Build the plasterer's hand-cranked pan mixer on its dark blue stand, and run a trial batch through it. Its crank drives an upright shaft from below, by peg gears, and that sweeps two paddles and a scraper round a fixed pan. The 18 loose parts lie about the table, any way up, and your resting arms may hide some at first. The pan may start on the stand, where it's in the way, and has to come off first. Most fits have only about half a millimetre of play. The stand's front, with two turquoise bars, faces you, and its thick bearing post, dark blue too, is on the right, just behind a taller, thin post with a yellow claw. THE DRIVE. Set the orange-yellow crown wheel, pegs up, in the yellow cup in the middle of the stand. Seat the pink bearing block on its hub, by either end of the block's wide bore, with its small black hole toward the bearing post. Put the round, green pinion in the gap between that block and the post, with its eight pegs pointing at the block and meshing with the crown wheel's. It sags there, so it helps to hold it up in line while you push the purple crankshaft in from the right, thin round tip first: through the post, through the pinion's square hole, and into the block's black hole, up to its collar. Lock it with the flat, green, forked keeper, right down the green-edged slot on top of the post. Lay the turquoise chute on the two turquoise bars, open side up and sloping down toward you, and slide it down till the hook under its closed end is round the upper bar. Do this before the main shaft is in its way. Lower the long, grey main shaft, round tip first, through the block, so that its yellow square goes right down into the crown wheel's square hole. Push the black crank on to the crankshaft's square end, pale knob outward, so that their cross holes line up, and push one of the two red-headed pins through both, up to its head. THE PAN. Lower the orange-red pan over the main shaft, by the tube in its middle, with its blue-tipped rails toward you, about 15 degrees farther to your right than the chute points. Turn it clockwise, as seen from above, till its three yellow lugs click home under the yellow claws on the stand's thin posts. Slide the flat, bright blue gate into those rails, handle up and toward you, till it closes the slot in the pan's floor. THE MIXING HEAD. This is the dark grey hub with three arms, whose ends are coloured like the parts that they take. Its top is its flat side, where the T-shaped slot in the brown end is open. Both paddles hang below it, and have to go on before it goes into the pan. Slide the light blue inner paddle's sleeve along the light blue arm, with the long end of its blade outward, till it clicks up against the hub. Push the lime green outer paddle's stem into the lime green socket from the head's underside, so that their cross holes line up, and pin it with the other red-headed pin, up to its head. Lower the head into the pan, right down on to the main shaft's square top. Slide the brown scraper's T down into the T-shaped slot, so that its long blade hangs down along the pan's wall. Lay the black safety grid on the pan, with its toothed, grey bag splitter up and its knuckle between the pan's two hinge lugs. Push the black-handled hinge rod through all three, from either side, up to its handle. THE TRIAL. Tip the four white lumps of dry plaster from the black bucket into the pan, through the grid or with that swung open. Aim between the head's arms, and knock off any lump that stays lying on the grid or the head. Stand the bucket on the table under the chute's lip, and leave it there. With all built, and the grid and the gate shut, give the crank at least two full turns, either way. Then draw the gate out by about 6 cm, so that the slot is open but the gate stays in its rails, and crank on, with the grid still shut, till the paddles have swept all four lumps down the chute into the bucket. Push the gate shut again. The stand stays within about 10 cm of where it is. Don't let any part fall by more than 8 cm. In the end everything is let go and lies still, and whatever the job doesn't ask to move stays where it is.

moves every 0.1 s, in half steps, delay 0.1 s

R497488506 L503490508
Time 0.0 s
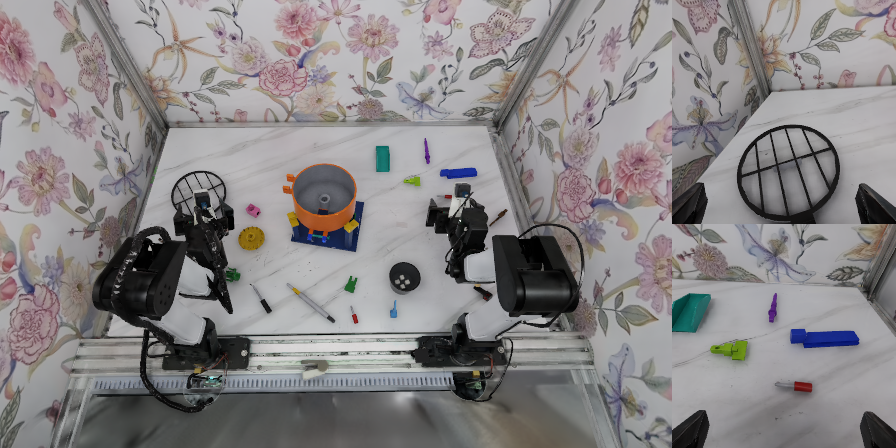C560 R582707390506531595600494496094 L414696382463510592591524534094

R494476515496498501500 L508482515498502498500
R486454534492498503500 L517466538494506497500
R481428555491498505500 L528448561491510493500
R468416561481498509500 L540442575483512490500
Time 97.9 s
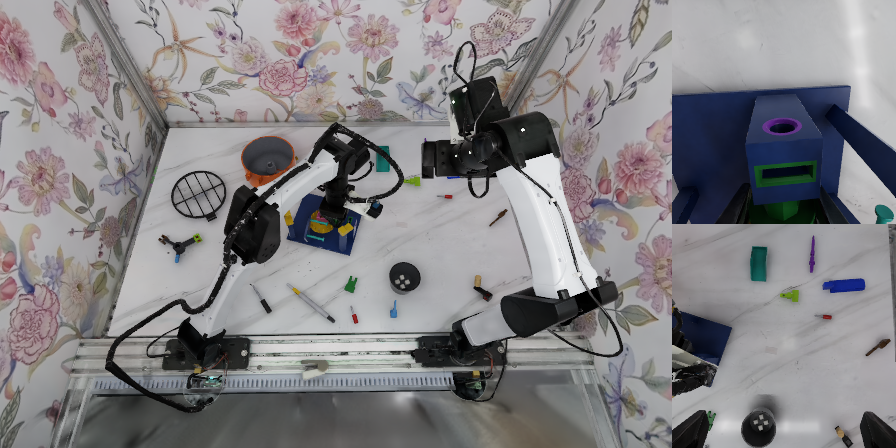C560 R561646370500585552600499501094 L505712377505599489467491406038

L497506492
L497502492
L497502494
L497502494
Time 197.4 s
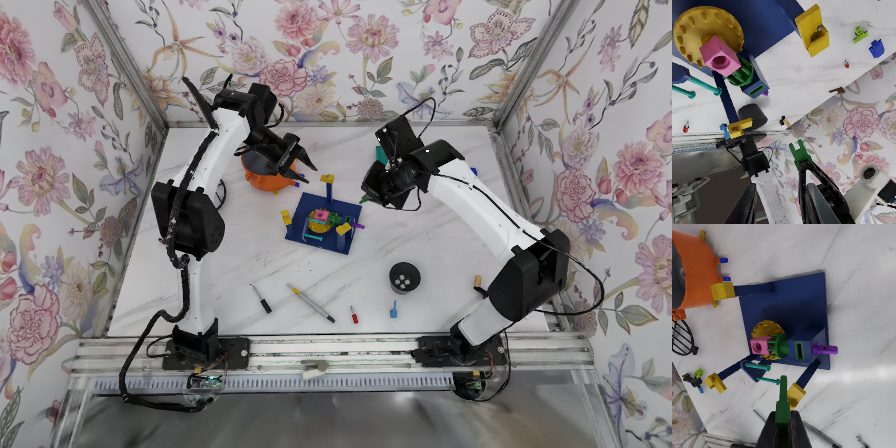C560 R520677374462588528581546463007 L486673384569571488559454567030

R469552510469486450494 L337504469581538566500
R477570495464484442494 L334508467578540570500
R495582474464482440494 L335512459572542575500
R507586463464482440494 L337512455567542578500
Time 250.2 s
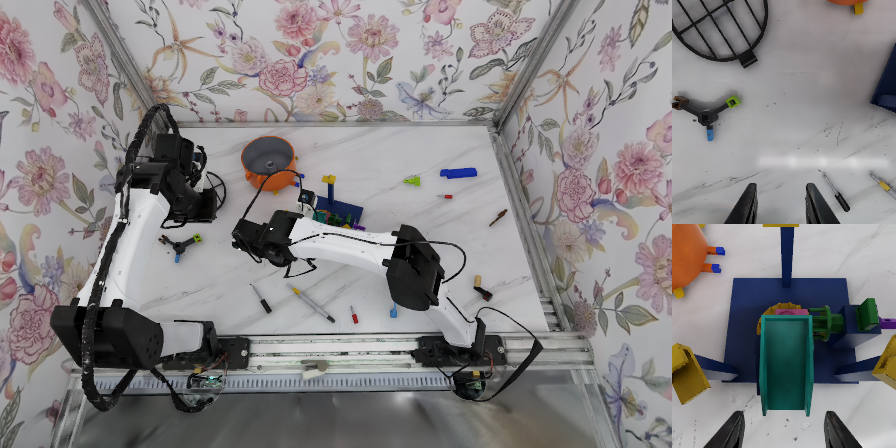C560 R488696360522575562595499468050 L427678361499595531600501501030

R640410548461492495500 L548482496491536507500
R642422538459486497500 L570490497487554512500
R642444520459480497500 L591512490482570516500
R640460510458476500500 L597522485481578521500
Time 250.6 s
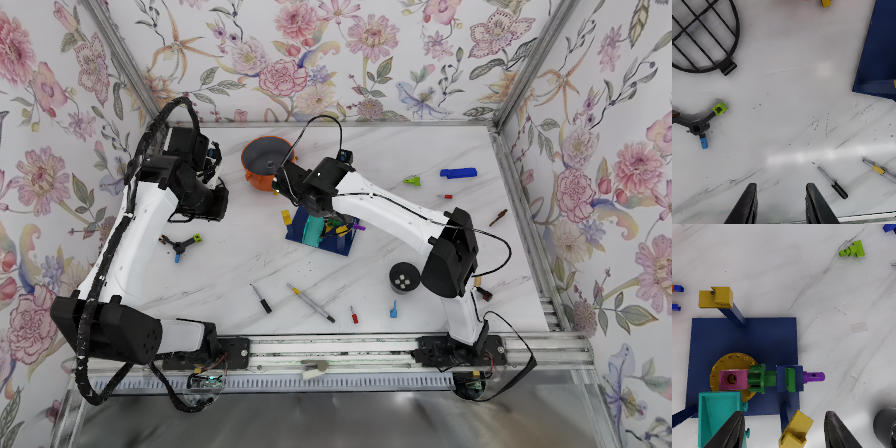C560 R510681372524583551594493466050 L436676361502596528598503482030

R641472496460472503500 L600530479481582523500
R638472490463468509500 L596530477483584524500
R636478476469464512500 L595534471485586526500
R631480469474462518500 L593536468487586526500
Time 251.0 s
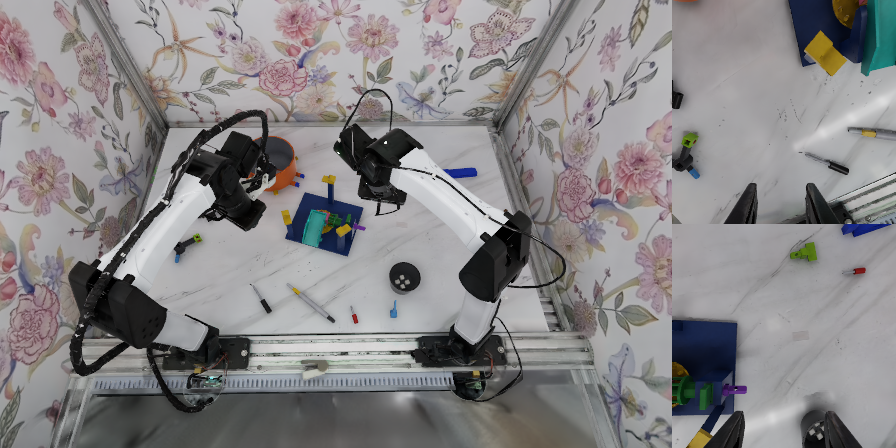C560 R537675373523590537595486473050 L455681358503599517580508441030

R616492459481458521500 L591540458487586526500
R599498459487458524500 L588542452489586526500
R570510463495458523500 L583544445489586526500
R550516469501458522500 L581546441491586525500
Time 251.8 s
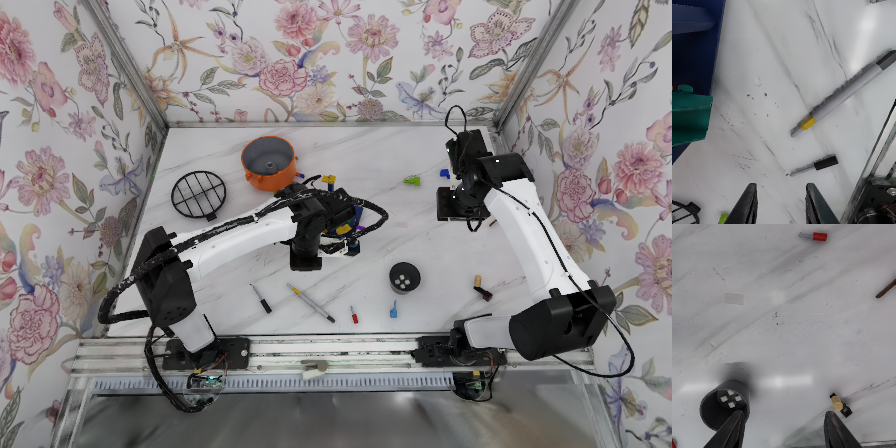C560 R570678360507596527600494496049 L487696338491599507498507400030

R482494516508490511500 L544572418493582527500
R484492514508492511500 L530576419494576529500
R485492512506494511500 L515572433495564527500
R485492510506494511500 L507568447497554523500
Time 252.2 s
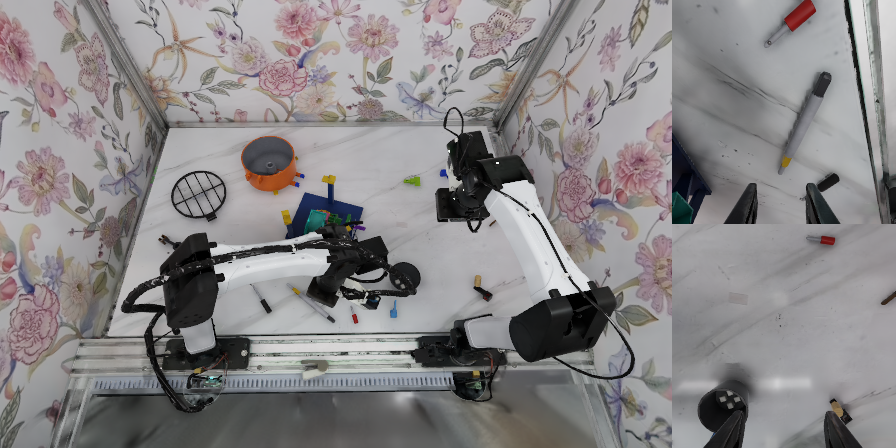C560 R569679360505596529600495500049 L497706323485598509456502410030

R487494510505496509500 L496558466498538518500
R491494507503498508500 L487550481500526514500
R495496505 L485534494501514510500
L486524500501508510500
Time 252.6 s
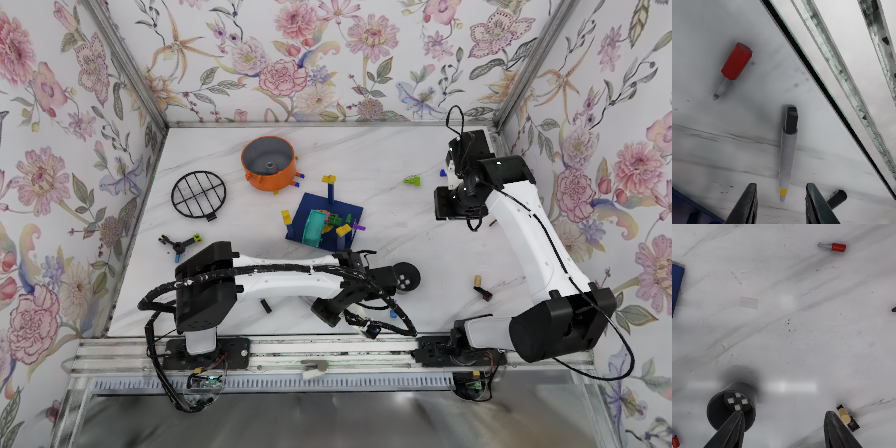C560 R568678361500595530600499502049 L499714317482598512439498420030

L486516500501506510500
L486512500499506510500
L484512498499504510500
L481512496500504512500
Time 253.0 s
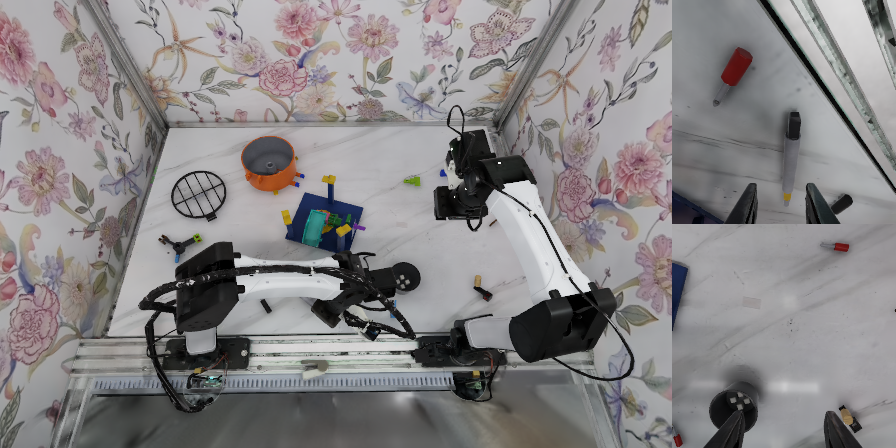C560 R568678361499595530600500502049 L499715317483598512438499422030

L482510498499502510500
L484508498499502508500
L488502498499500506500
L492500497
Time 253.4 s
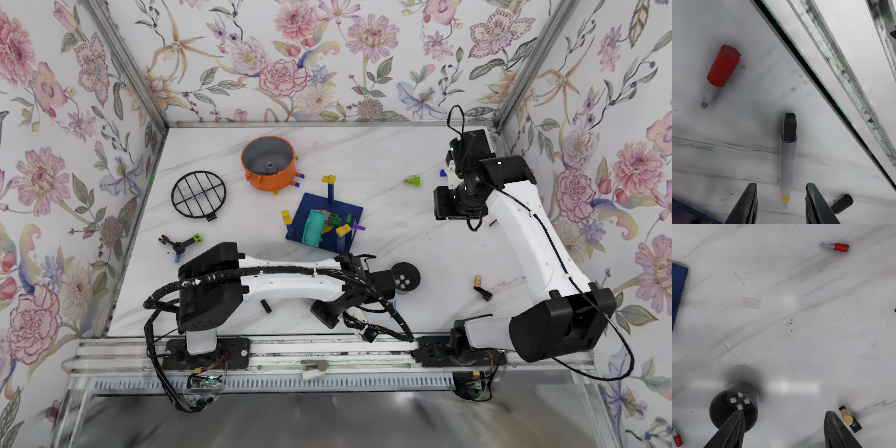C560 R568678361499595530600500502049 L498716317480597513437497422030

L494498499
L496498499
hold
hold
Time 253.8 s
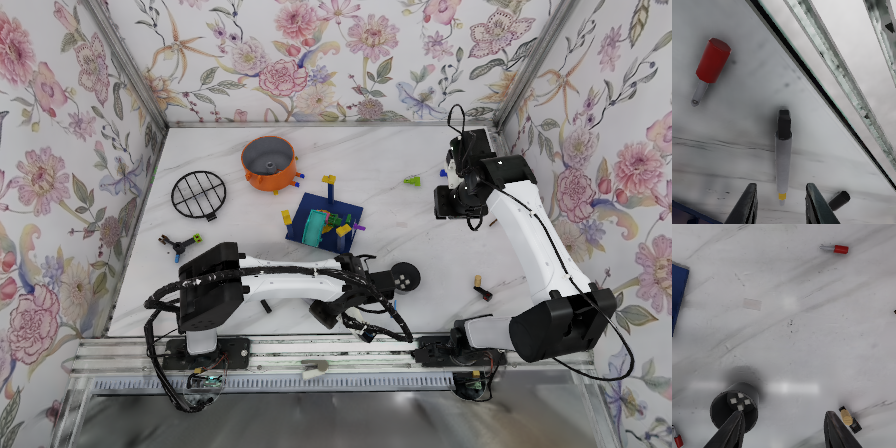C560 R568678362499595531600500502049 L497716317478597512437496422030

hold
hold
L501506496513500492509
L503512492524502487509
L503522494524502485506
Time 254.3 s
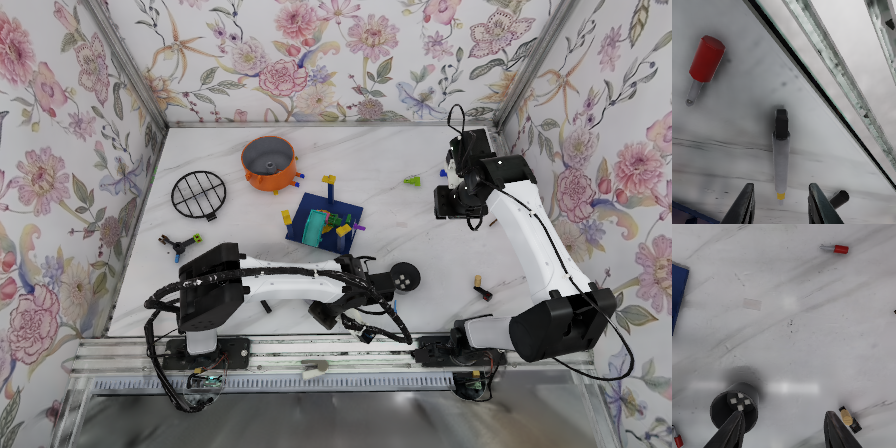C560 R567678362499595531600500502049 L495718316477596514436496423036

L515518506521498479500
L523518519515496478500
L521522523512494480500
L519522522508496483500
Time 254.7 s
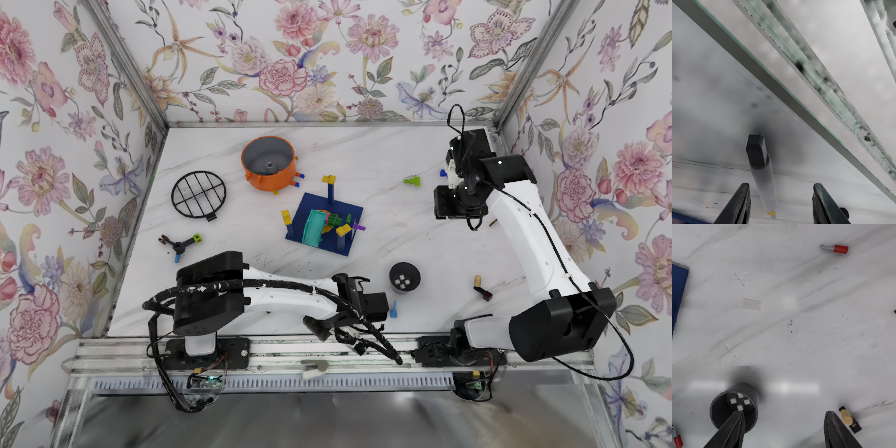C560 R568678362499595530600500502049 L493723315478595522434503425039

L517522522506496485500
L516514518504496487500
L516508514505498489500
L516502512503498490500
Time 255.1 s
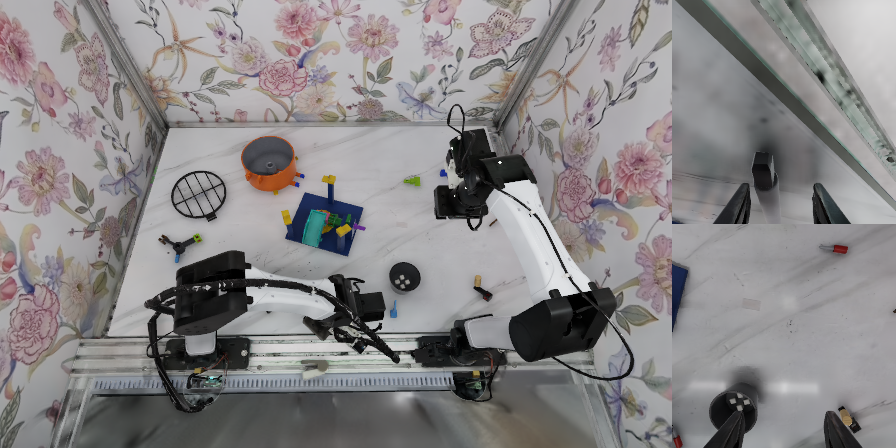C560 R568678362499595530600500502049 L494726316481595524435506424039

L511502511503498492500
L509502509503498494500
L509500509503498494500
L507500507501498494500
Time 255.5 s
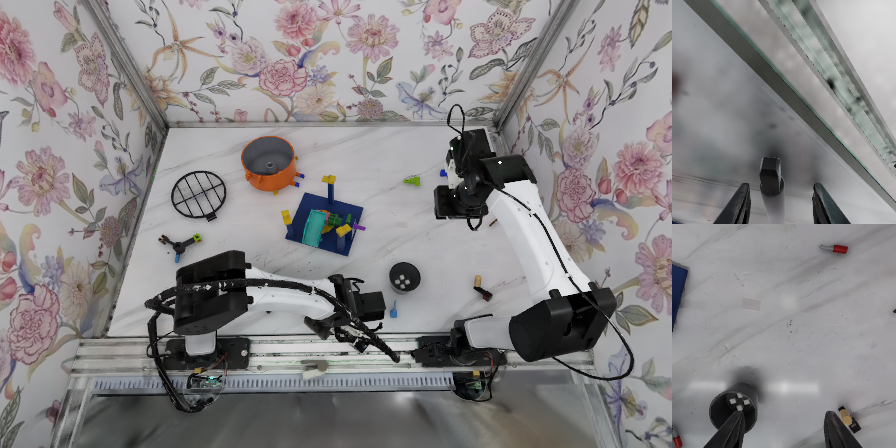C560 R568678362499595530600500502049 L495726317483596524435508424039

L505498505
L503498504
L504496501
L504496501
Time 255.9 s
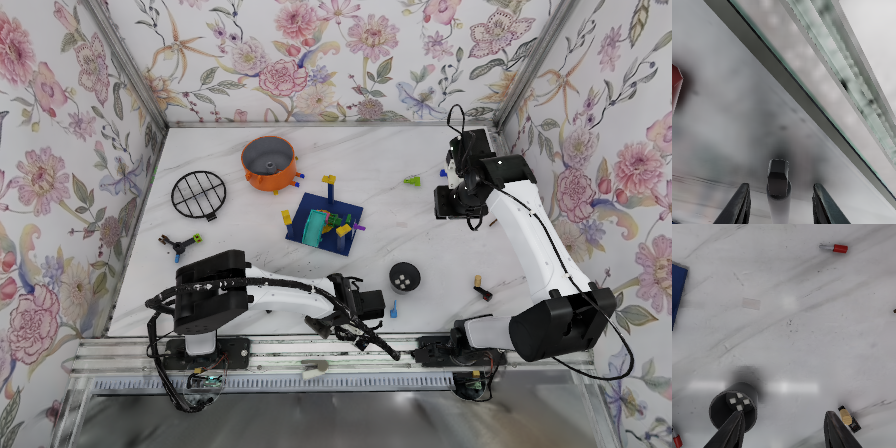C560 R568678362499595530600500502049 L495727317484596524436509424039

L504496501
L502496502
L502496500
hold
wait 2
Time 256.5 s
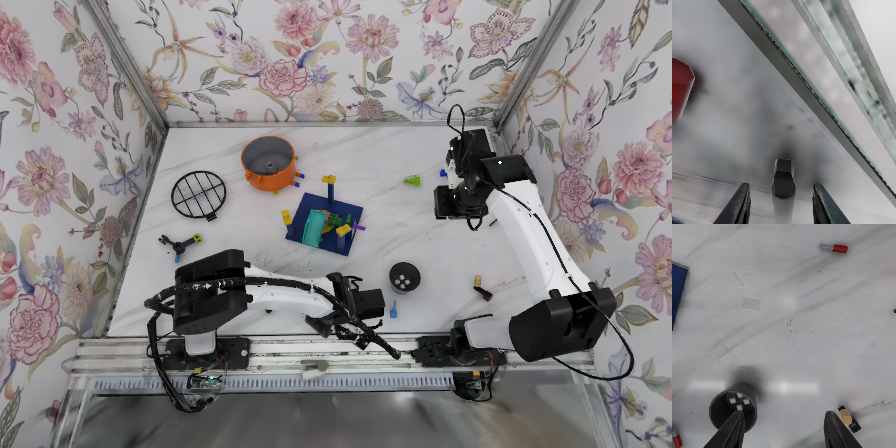C560 R568678362499595530600500502049 L496727318485596525436510423039

hold
L498500498500500502461
L498500498500500502461
L498500498500500502483
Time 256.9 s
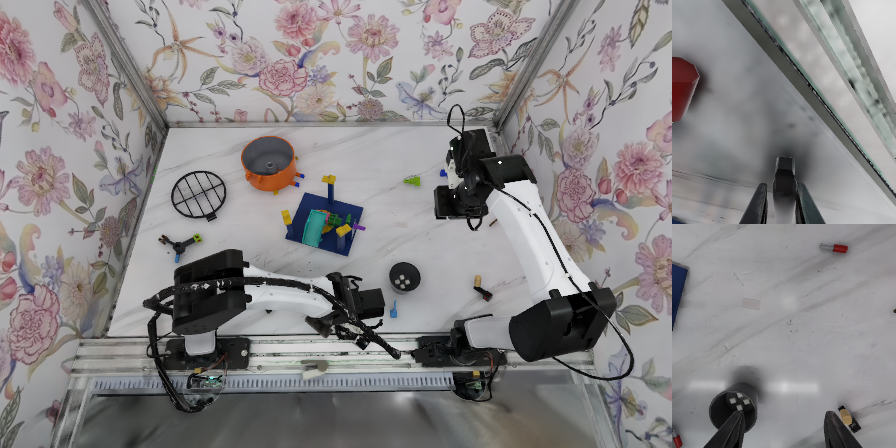C560 R568678362499595530600500502049 L496726318486596525437510423016

L498500498500500502488
L498500498500500502488
L498500500500500502488
hold
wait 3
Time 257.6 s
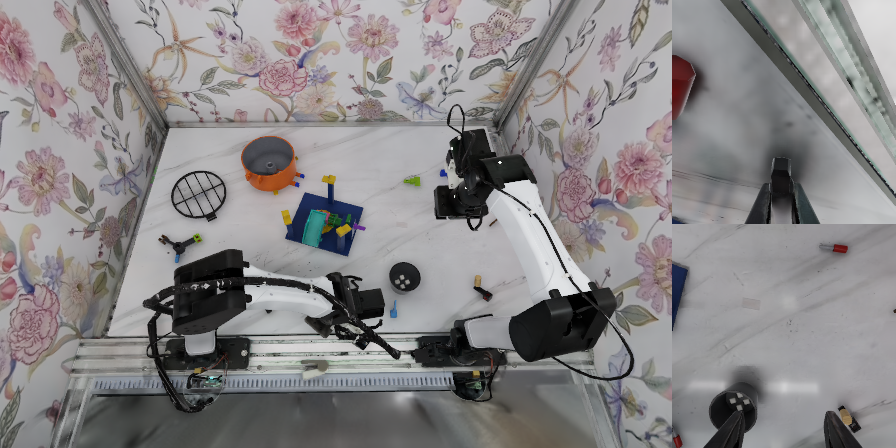C560 R568678362499595530600500502049 L495726318485596525436510423013

hold
hold
R488488502497504506500 L502482500
R476478503494510513500 L502464500
R447484513484522532500 L511438507501496496490
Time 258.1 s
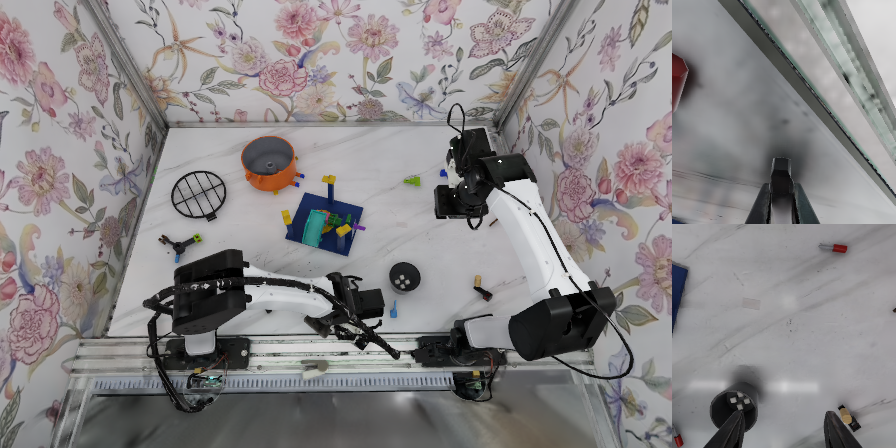C560 R567677362499595530600500501049 L495726318484596524436509423013

R423500516474530548500 L520418514505494489490
R400520519459540560500 L535398536515478474490
R386530521452548567500 L542390555523464461490
R376530520446552568500 L545394579530448450490
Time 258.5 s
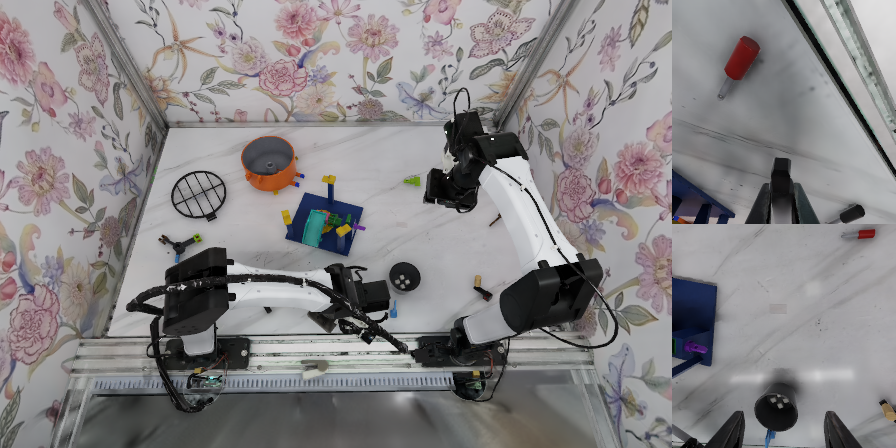C560 R559676368486597520597518483049 L499715320489596527440515421013

R375530518442554568500 L547402593533440441490
R377526518436556565500 L545408599534434435490
R379526518434556563500 L550410602535432429490
R381524518429554560500 L550404606536432421490
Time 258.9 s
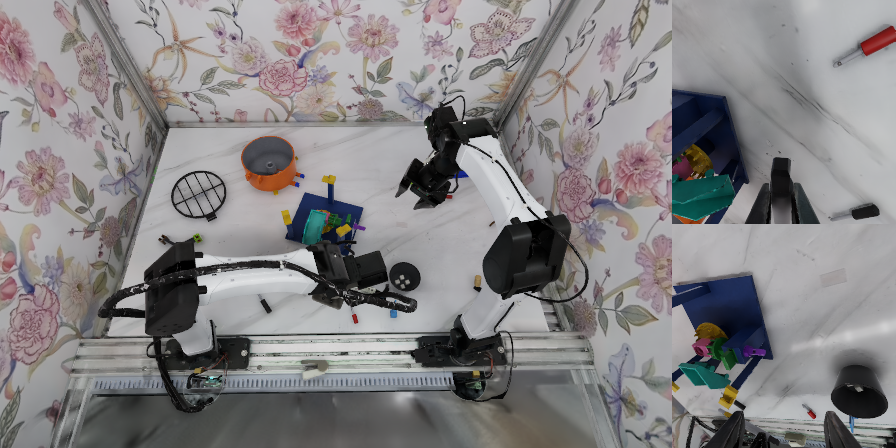C560 R543683374461592501580534451049 L502702332501592539469537412013

R385522515427552556500 L551396608537432416490
R393518516426548552500 L543392609539432412490
R401514513428546548500 L536390608539432412490
R414508507435538541500 L526392605537434410490
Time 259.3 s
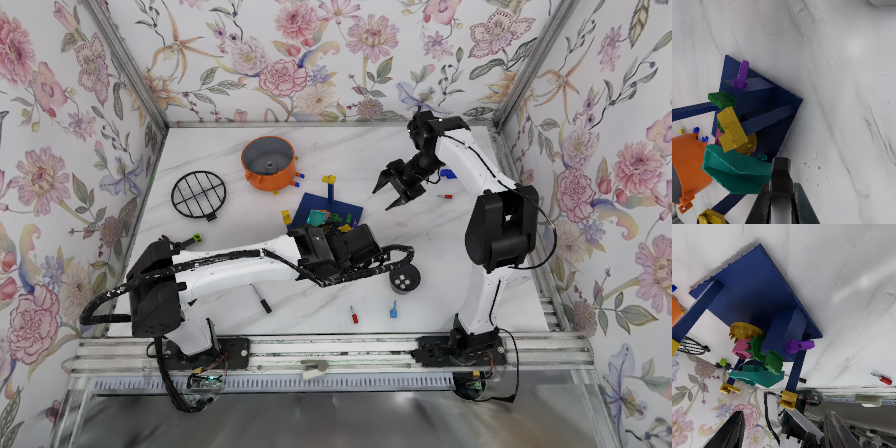C560 R529689379440579486555528421049 L505691347514582555513554417013

R426502504440532536500 L514394605537434410490
R440496502454522530500 L501396601536436408490
R451494498461518525500 L495390598538436406490
R465492493474510520500 L486388593540438404490
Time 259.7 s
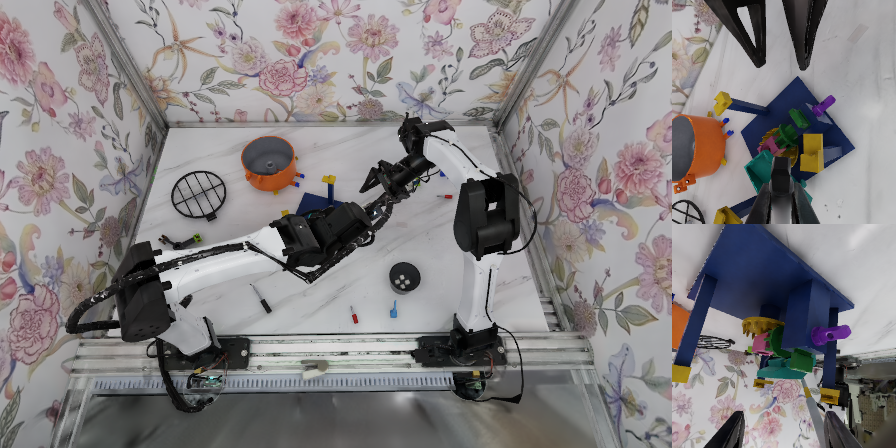C560 R521693382428566479538512408049 L504680360520567571555553435013

R472488490482504515500 L480386589541440402490
R478490489487500512500 L473394582540444402490
R480492486489500510500 L468400575540448404490
R482494484489500510500 L467418559539456412490
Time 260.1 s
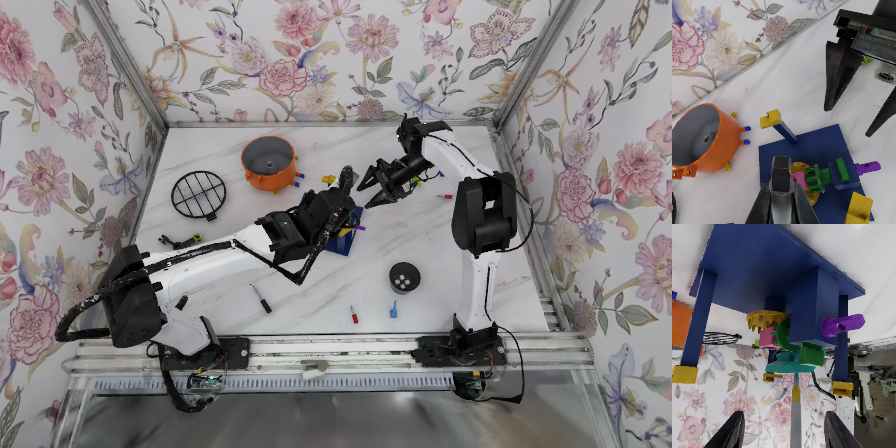C560 R520692383425562478534509406049 L499672372517550585586535462013

R482496482489498510500 L468432547536462421490
R486498484491498507500 L478450533532472437490
R492502487493498505500 L487460524527480448490
R499504490494500501500 L496458517523488461490
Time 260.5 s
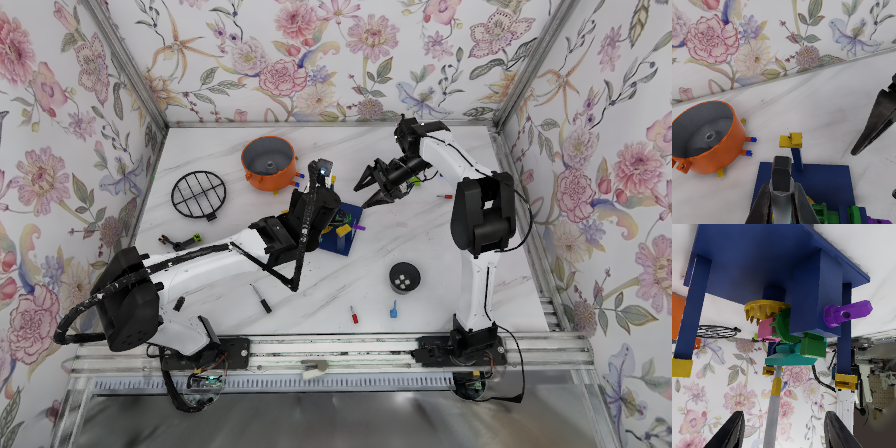C560 R518691382423559477534508406049 L493671378513537592597515481013

R501506492 L500454514520492467490
R501506496 L502450512519494473490
L501454510515496476490
L499458510515496478490
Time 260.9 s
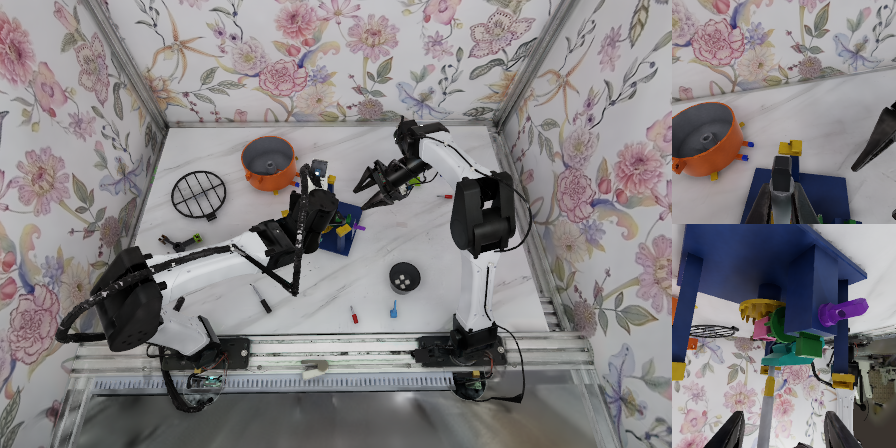C560 R517691381422558476534506406049 L493670378512533594598509484013

L501460508514496480490
L501462508514498482490
L503464506512498484490
L503472506508500487490
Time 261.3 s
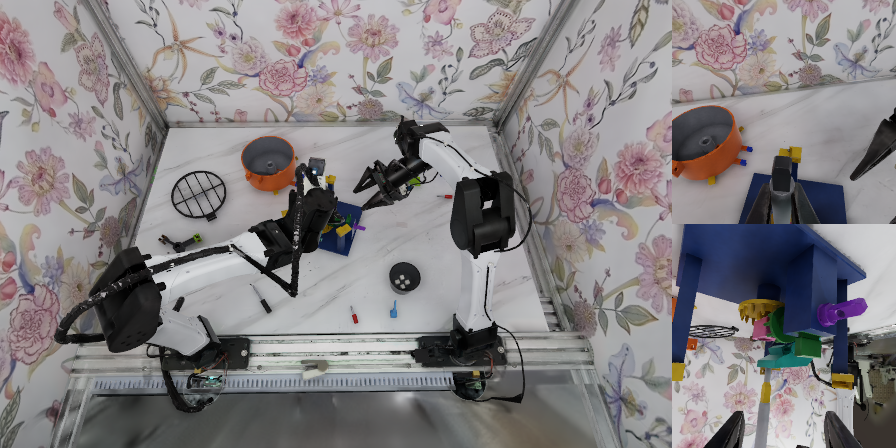C560 R517691381422558476534506406049 L493668379513530595599505485013

L503484504505500493490
L502494502
hold
L502502500
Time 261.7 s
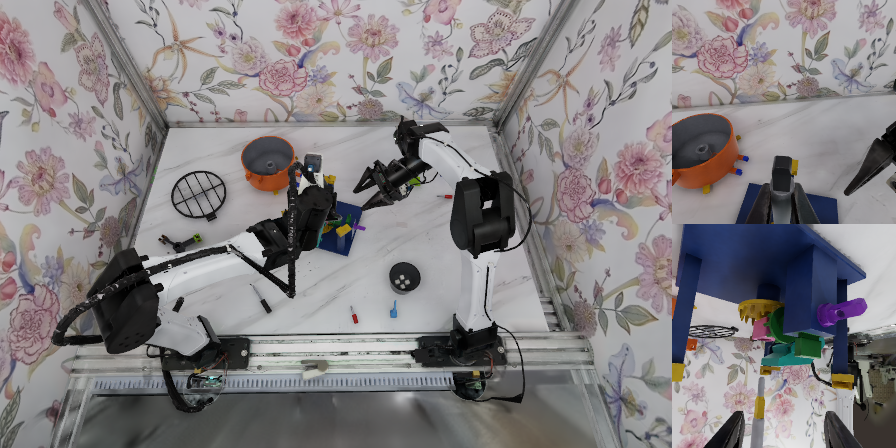C560 R517691381422558475534506406049 L493665380513526596599501486013

L502504500
L502504500
L502504500
L502504500
L502504500
hold
L502504500
L502504500
L502504500
L502504500
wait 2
L498504502498488500490
L494506503498476498490
L495516505500478498490
L496522503500484498490
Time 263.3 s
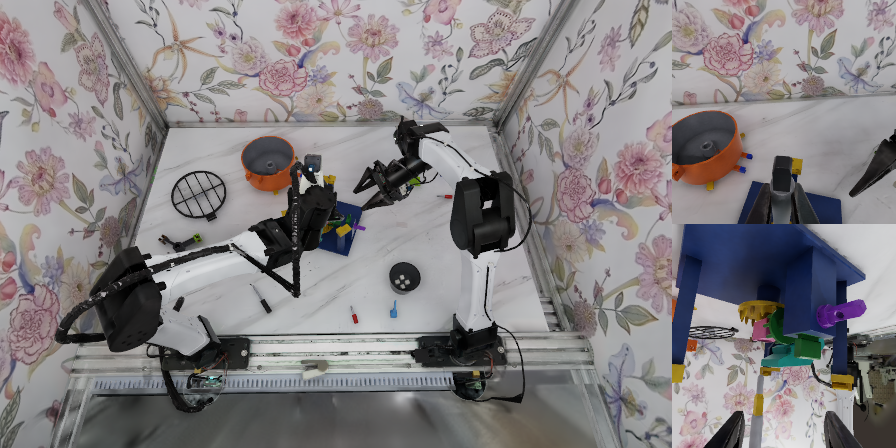C560 R517691381423558475534506406049 L492666380509527596600501491013

L494528501502488498490
L496536501502492498490
L498542500502494500490
L500540500
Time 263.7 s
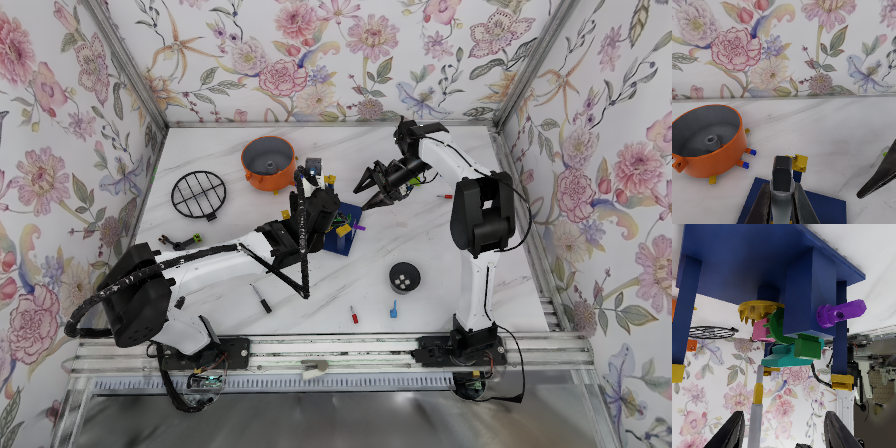C560 R517691381423558475534506406049 L492670380505527596600501495013

L502522500504496497490
L502510500503496496490
L502502500503496496490
L500504500
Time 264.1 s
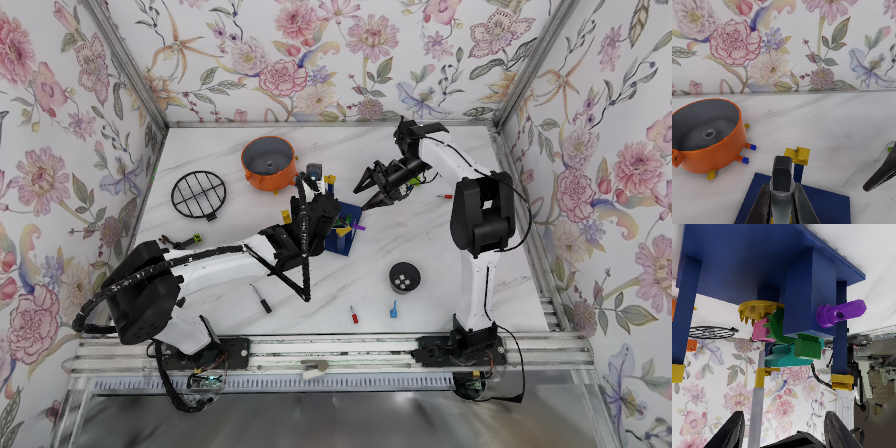C560 R517691381423558475534506406049 L492673380505527596600501495013

L500506500
L500506500
L500508500
L500506498
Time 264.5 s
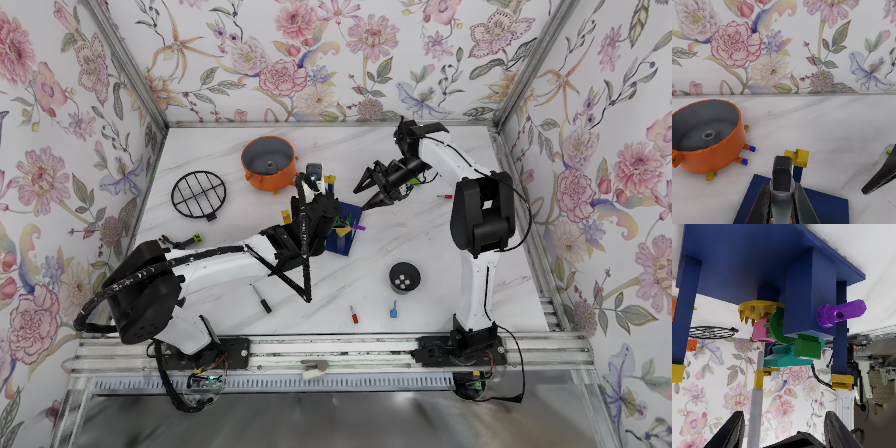C560 R517691381423558475534506406049 L492673381504526596600500495013

hold
hold
hold
hold
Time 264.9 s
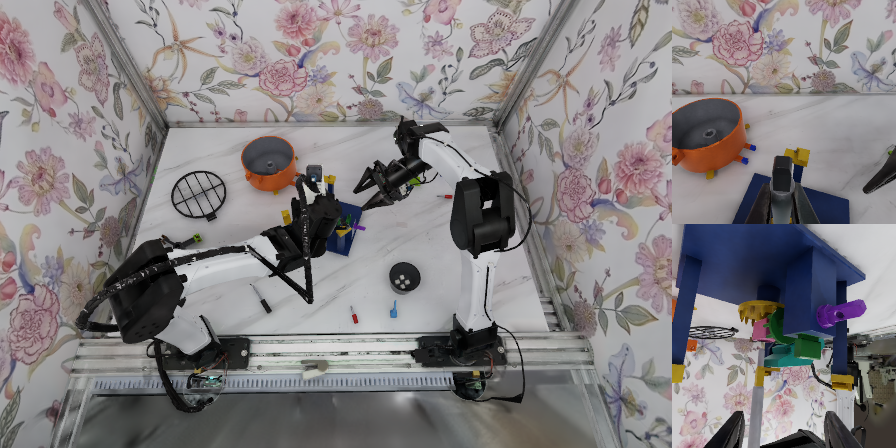C560 R517691381423558475534506406049 L492674380503526597600500496013

hold
L502506498
L505510495
L507514495
L505516495
L502518498
